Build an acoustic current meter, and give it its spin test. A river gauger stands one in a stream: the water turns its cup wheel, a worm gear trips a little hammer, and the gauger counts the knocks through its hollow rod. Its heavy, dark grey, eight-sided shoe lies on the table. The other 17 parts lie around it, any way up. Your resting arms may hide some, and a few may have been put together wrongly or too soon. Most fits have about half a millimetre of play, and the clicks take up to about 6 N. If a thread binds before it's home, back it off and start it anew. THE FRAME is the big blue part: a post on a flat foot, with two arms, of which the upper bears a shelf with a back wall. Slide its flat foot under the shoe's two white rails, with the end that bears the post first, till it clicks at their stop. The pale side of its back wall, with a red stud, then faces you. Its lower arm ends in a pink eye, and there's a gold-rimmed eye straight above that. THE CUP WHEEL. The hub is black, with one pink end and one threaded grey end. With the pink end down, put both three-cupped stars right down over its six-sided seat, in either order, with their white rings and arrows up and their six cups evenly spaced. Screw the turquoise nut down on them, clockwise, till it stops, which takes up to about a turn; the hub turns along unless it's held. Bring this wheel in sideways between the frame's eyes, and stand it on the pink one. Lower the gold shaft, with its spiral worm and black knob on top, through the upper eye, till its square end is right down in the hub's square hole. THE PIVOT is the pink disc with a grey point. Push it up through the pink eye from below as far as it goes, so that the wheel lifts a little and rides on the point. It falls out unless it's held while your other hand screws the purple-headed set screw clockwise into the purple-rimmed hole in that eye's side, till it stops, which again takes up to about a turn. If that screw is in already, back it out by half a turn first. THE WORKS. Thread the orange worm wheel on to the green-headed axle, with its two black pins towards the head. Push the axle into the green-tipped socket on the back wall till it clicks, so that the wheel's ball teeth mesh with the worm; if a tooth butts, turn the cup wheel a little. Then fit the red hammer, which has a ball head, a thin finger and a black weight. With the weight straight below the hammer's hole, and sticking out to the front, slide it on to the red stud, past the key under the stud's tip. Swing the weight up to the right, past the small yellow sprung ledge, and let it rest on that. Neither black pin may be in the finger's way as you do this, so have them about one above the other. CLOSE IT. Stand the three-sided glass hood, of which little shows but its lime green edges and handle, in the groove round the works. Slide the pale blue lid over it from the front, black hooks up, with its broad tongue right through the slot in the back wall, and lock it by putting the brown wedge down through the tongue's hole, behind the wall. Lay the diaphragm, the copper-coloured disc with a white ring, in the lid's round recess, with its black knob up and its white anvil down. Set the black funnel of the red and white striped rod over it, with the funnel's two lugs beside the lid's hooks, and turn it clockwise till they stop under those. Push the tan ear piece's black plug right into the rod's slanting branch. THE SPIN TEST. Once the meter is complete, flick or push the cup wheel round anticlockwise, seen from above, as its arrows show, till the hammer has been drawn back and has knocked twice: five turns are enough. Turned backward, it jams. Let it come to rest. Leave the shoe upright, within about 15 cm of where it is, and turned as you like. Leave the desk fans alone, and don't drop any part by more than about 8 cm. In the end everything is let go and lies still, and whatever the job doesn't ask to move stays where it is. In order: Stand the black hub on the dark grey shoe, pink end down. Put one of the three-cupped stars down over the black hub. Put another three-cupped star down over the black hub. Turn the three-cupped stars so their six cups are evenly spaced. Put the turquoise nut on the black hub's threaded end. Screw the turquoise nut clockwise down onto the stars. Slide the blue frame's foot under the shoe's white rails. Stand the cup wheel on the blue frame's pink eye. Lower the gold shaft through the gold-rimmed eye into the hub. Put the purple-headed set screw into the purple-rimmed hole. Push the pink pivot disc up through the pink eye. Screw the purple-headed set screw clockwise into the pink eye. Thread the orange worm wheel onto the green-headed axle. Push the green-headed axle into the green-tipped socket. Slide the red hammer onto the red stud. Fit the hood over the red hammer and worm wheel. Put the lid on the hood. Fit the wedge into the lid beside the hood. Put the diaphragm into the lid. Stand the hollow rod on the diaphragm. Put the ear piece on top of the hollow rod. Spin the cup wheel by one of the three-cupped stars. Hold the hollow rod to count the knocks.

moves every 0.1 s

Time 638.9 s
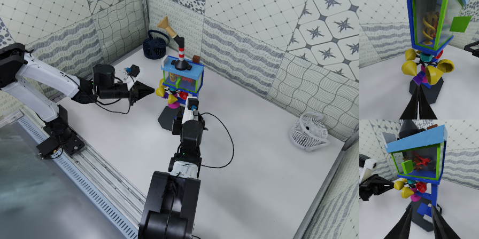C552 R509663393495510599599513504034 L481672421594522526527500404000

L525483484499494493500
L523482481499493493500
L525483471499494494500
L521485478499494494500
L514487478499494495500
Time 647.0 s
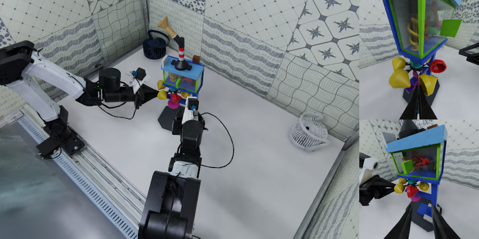C552 R509663393495510599599513504034 L486671416594520525526500403000

L493496476499494498500
L487501475499495499500
L485501466499497500500
L488500473499497500500
L484500502499496500500
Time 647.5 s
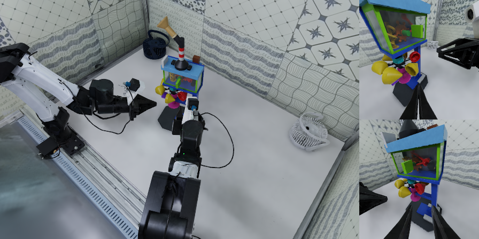C552 R509663393495510599599513504034 L483670402595519524524500403000

L480502527500495501500
L477503536500497501500
L481501528
L490504510500504501500
L496505505500505502500
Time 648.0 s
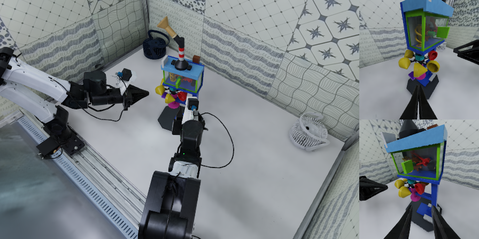C552 R509663393495510599599513504034 L475669415594518530531500405000

L498504506500503502500
L498503510
L498501510
L499499507500501500500
L500499506
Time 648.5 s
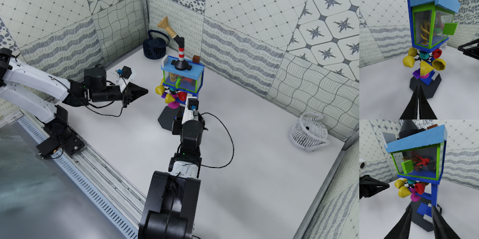C552 R509663393495510599599513504034 L474670419593519530530500405000

L500498506
L500498507500500499500
L501497506
L502498503
L502497501
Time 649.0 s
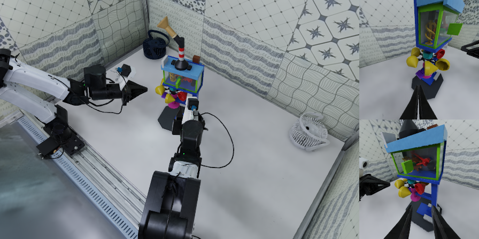C552 R509663393495510599599513504034 L473670422593519530531500405000

L503498500
L503497500
L503497501
L502497501
L502497501
L502496501
